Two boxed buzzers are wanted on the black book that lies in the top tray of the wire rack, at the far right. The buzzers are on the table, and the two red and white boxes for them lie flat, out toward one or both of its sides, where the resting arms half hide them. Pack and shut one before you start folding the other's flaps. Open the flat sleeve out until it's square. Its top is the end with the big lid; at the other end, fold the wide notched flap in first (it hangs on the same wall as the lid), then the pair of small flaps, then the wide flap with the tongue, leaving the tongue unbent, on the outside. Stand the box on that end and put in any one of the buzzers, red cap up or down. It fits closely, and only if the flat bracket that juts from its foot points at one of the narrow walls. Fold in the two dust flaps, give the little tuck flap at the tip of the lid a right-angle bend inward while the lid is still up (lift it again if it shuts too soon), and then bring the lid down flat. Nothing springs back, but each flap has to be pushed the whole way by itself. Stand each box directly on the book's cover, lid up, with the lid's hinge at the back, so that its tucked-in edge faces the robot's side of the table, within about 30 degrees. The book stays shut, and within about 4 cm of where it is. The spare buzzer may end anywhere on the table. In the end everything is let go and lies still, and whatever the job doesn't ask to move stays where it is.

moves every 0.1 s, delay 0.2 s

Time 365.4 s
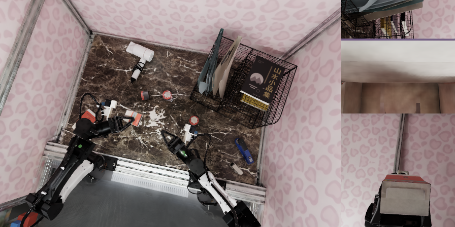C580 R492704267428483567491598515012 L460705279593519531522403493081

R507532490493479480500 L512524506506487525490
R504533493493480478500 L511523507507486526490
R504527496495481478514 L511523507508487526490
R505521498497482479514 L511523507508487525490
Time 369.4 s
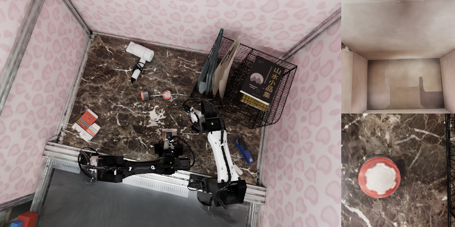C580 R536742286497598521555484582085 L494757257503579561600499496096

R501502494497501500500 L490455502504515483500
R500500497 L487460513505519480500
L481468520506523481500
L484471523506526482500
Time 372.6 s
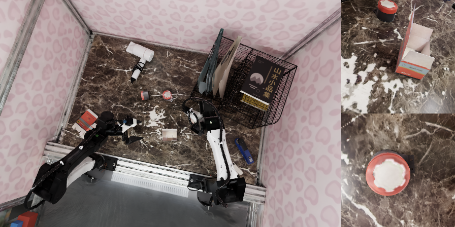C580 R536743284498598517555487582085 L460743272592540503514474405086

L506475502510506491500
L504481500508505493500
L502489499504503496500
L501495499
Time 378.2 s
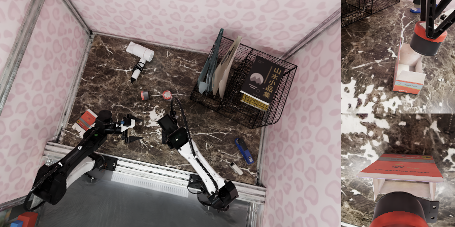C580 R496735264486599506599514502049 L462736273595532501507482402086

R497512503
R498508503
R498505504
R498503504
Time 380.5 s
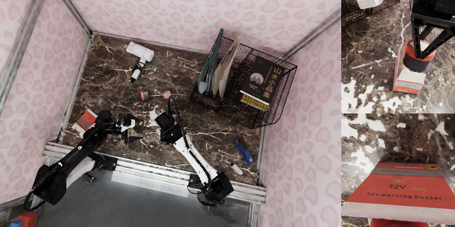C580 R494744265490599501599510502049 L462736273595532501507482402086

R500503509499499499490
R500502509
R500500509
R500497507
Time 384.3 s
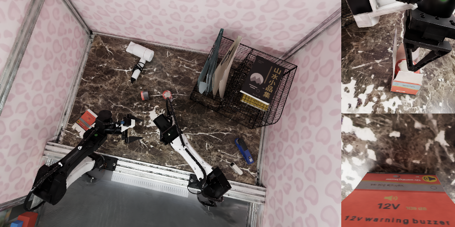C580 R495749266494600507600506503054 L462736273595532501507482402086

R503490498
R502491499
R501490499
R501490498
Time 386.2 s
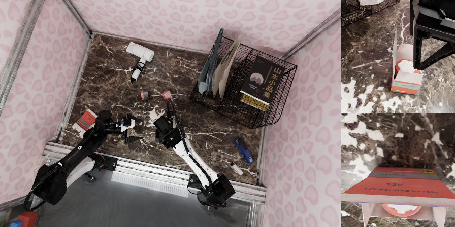C580 R495744266492599511600508503096 L462736273595532501507481402086

R499524502494500495500
R499525502493500495500
R499518502495500496500
R499510503497500498500
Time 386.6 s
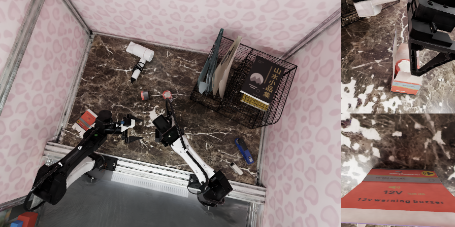C580 R495750266497600505600503503096 L462736273595532501507481402086

R499506503499500499487
R499505502499500499487
R499507502499500499480
R500507502498500499487
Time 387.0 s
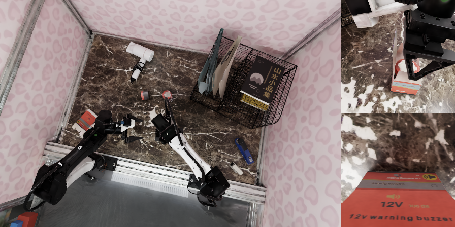C580 R495751266497600504600502503084 L462736273595532501507481402086

R499509501498500499481
R499510501497500498487
R499511501497500498470
R499511502497500498477
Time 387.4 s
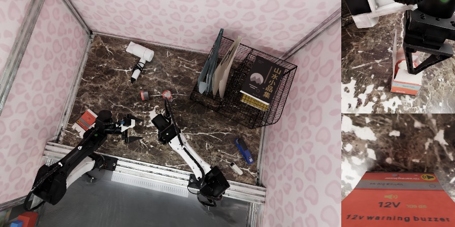C580 R495751266498600504600502503053 L462736273595532501507481402086

R499518501495500497488
R499525502493500495500
R499524501494500496500
R500518500496500497500
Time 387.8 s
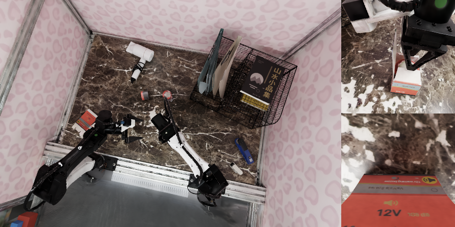C580 R494754267500600501600500503036 L462736273595532501507481402086

R500509500
R501509500
R499494502503500503500 L501497503503499499500
R498479505508500506500 L502495506506498498500
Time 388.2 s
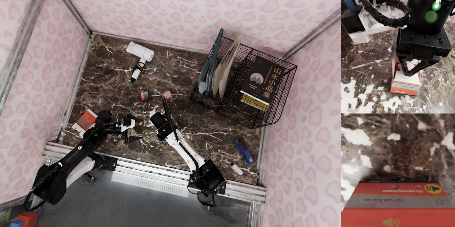C580 R494756267501600500600499503036 L462736273595531501507482402086

R498477505509500507500 L502494507506498498500
R499475501514501510481 L510499510507497498476
R501481497518502511481 L519503512508496497476
R504488490517503510490 L523511510506496497487
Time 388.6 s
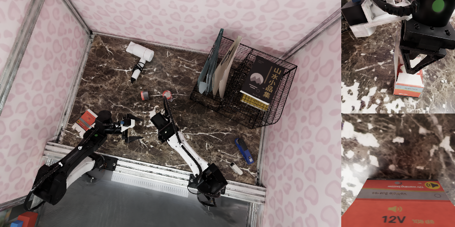C580 R494750267494599509600505503023 L463735275595530504508487401069

R502488490517503510500 L524514508503496498500
R500488494516503510483 L521511508503496498479
R500490496515503509483 L519507508503496498479
R499491498513503508500 L516507507502496498488
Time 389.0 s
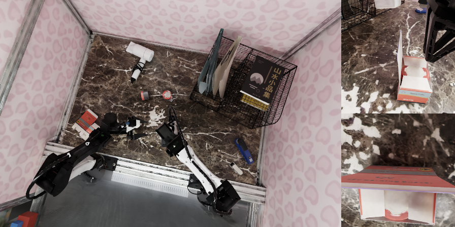C580 R496747262488597522599512503005 L469741275595530504509486401052

R497494502509503506500 L511503506502497498500
R497495503508503505500 L509503505502498498500
R498496502507503505500 L508503503501498499500
R499497499507502505500 L509506501
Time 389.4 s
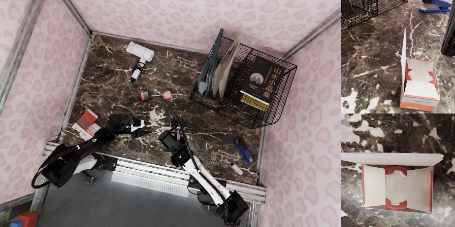C580 R497745261483594531599517503000 L472743276596529506511487401041

R499495499507502505500 L508508500
R498495500507502505500 L508508501
R498495500507501505500 L508509501500499501500
R498496500506501504500 L507506501
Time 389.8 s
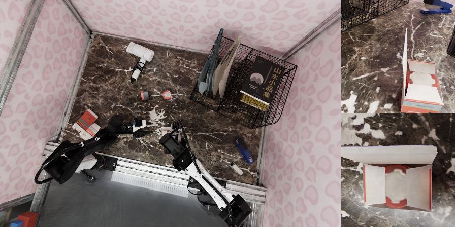C580 R498745259481591536598520503000 L474746276595529506511486402041

R498497502505501503500 L505503501
R497498503504501503500 L504501502
R497499503503501502500 L504501502
R498499503502501502500 L503501502
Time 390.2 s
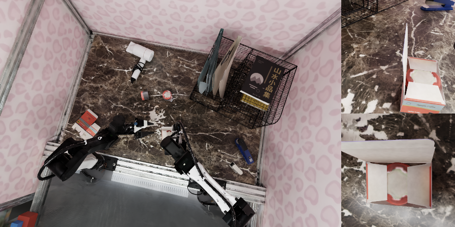C580 R498744258480590538598521503000 L475747275595530507511486402041

R497498503502501502500 L503501501
R498499502502501502500 L503501501
R499499502 L502499501
L502499502
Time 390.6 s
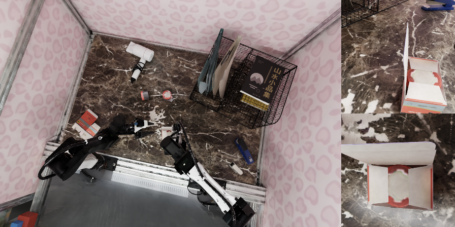C580 R497744259479589540598522502000 L475748275595530507511487402041

L501498502
L501498502
L501498501
L501498501
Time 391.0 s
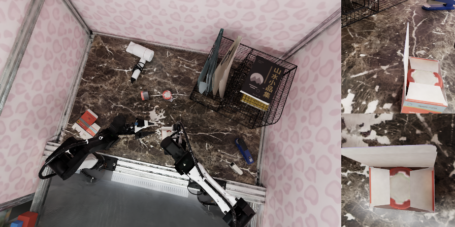C580 R497744259478589540597523502000 L475747276595530507512487402041

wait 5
R498491512502499502500 L509503499498503500500
R496482523503498504500 L519506498497505501500
R494475530505497505500 L524508497497506501500
R491475538505497505500 L523508496497506501500
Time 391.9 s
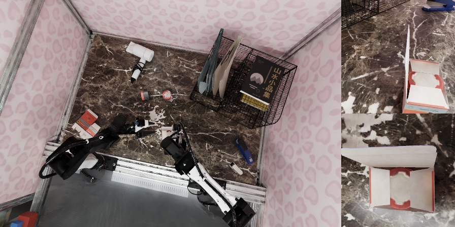C580 R498743261478589541597523502000 L478748276595530505510486402041

R490481541503498503500 L521508498498505501500
R492489536 L517506499498504501500
R492494537500500501500 L513505499499503501500
R493497539499502500500 L509504498
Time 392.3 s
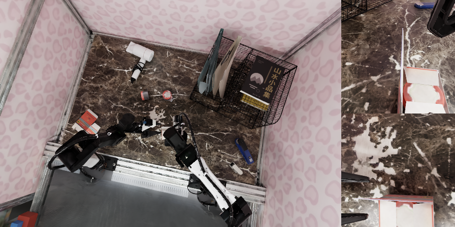C580 R497736274477586546597526500000 L486750275595531498503484401041

R493498532 L505505498499502501500
R494507518497500499500 L502505499
R495516504495498498500 L500504499
R496514501496498499500 L499504499
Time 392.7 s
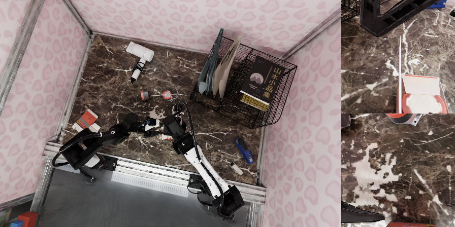C580 R496737283480587545597524496000 L488751275595531497502484401041

R496510501497498499500 L499504498
R496505501 L499504498499501501460
R496504501 L499503498499500501460
R497504501 L499502499499500500484
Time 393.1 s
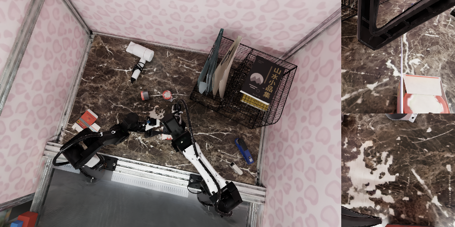C580 R496739283481588543597523496000 L488751275595532497502483401017

R497504501 L499502499
R496503501 L499502499
R496502501 L499502498
R497499501 L499501499
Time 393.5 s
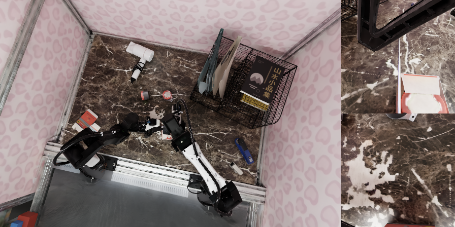C580 R496740282481589542597523496000 L488751275595531497502483401001

R498497502 L499501498
R499498493500498501500 L498502498
R499499484500497501500 L499502498
R501500479500496500500 L499501499
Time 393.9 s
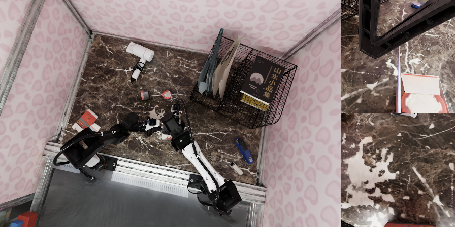C580 R496741282480589541597523498000 L488751275595531497502483401001

R503501474500496500500 L499501499
R503502476500497500500 L499501499
R503507477498497499500 L499501499
R503512481497498497500 L499501499
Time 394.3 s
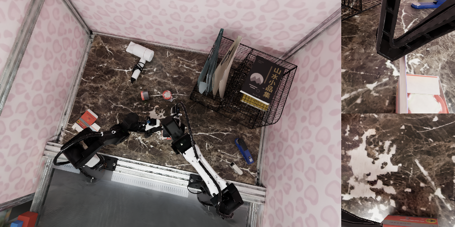C580 R495741277478588541597524501000 L488751275595531496502483401001

R503515484496498497500
R504512487496499497500
R505510490497500498500
R505509491497500498500
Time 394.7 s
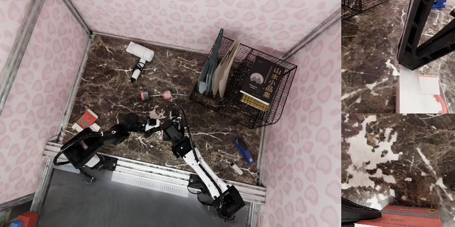C580 R495742275478589540597523503000 L488751275595531496502483401001

R505509491497500498500
R505499485500499500500
R505489480503498502500
R505483486503499503500
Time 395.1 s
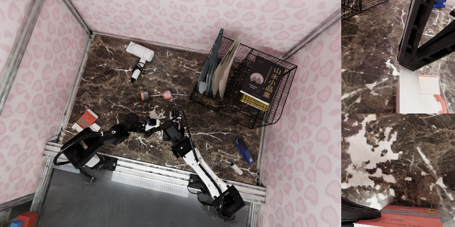C580 R495742274477589540597523504000 L488751275595531496502483401001

R504479498503501503500
R503488519500503500500
R501495532497503498500
R501500537496502496500
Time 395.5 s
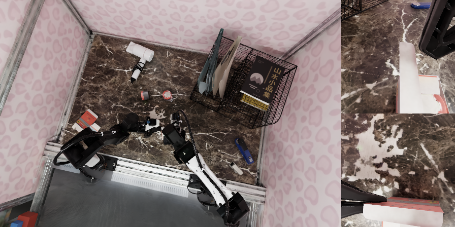C580 R495737274475587543597526504000 L488751275595531496502483401001

R502503522496501497500 L499501500500500501536
R503502505497499498500 L499501500500500501536
R503498498 L500499501500500500523
R502497498 L502494503
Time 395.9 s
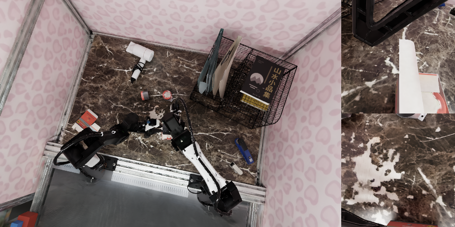C580 R495739282478589541597523502000 L487753274594534496502481402036

R502497499 L503492504503500497500
R503496500 L503492504503500497500
R502496500 L493489504503498497500
R502497501 L484487503504496496500
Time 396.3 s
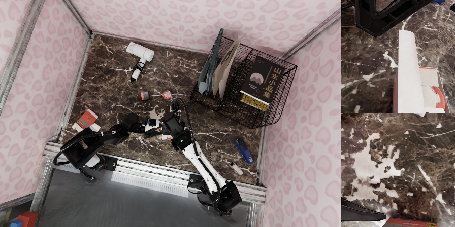C580 R495739282478589539597523502000 L487753274594534495502480402036

R501498500 L478487502503495496500
L484490502503497497500
L488492503502497498500
R500498500 L489493502502498498500
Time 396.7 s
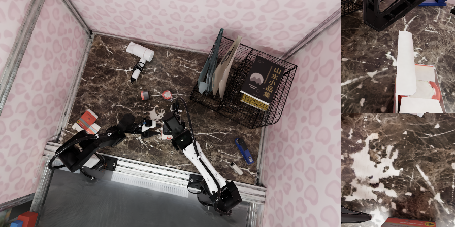C580 R495739282478589539597523502000 L482750275595532500506483402036

R500498500 L486495501501498499500
R500498500 L488496501501498499500
R500498500 L489497500501498499500
R500498500 L489499499
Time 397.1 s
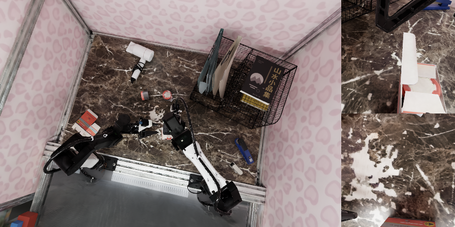C580 R496739282478589539597523502000 L479748275595530503509484402036

R500498500 L489498499501498500500
L491497500
L493499499
L495503499
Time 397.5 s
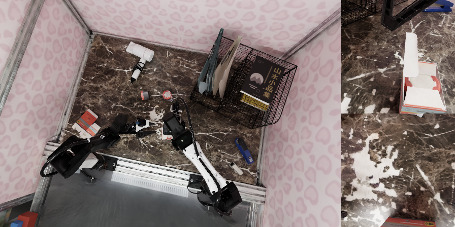C580 R496738282478589539597523502000 L477747275596529506510485402036

L496505499
L497504498
L497504499
L497504499
L498503499
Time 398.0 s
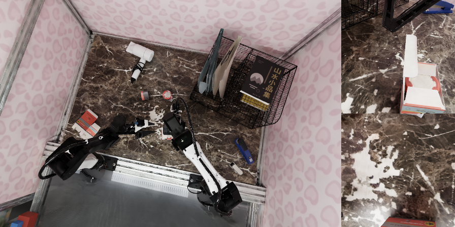C580 R496738282478589539597523502000 L476747276595529506511485402036

L499502499
hold
hold
hold
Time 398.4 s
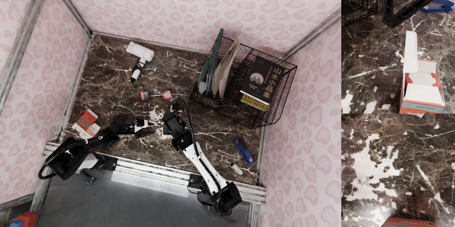C580 R496738282478589539597523502000 L475747275595530506511485402036

R498505501501500500500 L486506496495498505509
R497509501502499500500 L472512493489496511509
R497509501 L475511493490496510505
R499515497 L471511490489496512500
R501518494501499497500 L465516486486496514500
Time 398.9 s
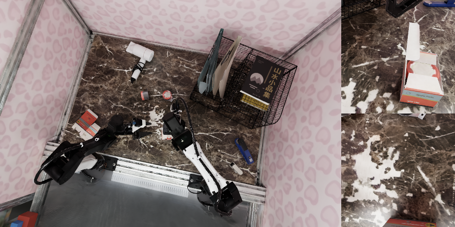C580 R495738282477589540597524503000 L470747275594534509516482403045

R501519492501499497500 L461515486486495514500
R501515490502500496500 L458510485486495514513
R501512488503500495500 L457510483485495515513
R501509487503501494500 L456507483485495514507
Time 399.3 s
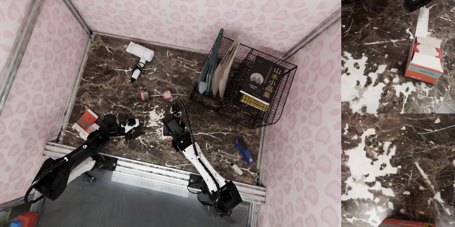C580 R496743280479589539598522503000 L459747274589544512525477406051

R501510486504502494500 L458498487488495513500
R501512486504503494500 L458494488490495512500
R503514485504503494500 L461493489491496511500
R502515487504504494500 L461493489492497511512
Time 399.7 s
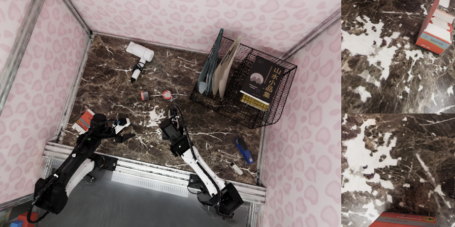C580 R494744274482589542598517506000 L442747274580557519540473412058

R501515488505504495500 L461492489493497511512
R500515489505504495500 L463491490494498510507
R500516490505503496500 L462491491495498511500
R501517493505503496500 L460493492495498512500
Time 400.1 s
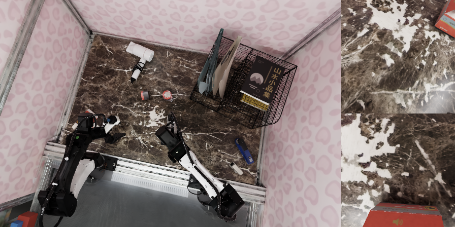C580 R494748270486588545599512506000 L431744275573565523549475417069

R501518494505503497500 L460494494495497513500
R502520493504503496500 L459495494495497513514
R502522492502503496500 L459495494494498514514
R503524491501502495500 L458494495495497514507
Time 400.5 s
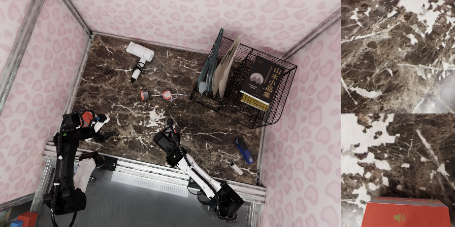C580 R493752267489587548599509507000 L415741277561574529560481422080

R504521494500502496500 L458493495494497514500
R505518496500502496500 L457494494493497513500
R505514498500502497500 L456494494493496513500
R505513498500502497500 L469496493493498510500
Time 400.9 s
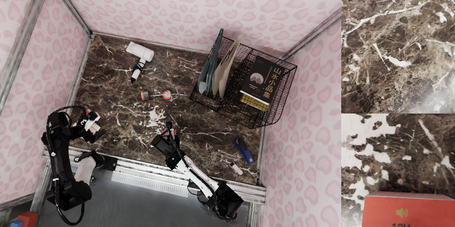C580 R492754266490587548599508507000 L401739278548582532568488428083

R505513497500502496500 L469496494493498510513
R505513497500502496500 L466495495493496510513
R504511497500502497500 L457493497493493511508
R504508498 L467495496494495508500
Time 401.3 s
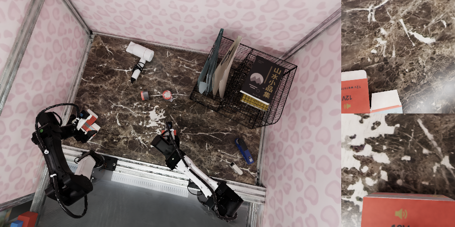C580 R493755266491586550600507506000 L389738278537587532573494432096

R503505497 L468494497494495507500
R501502496499499499500 L466493498494494507500
R500500496 L461490500494493508500
R500488498502499503500 L473493499495495505500
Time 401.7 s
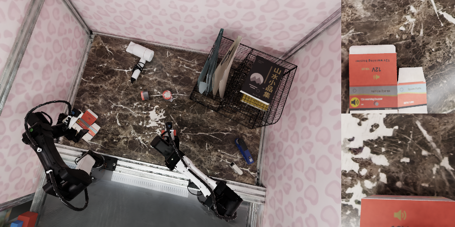C580 R492755266491586551600507505000 L379736279528590532578498437096

R500477501506500506500 L487496497496498503500
R500476499512499507519 L497499496496500501500
R498476498518499508519 L499499497497500500500
R497482495521498508533 L500498497497500499500
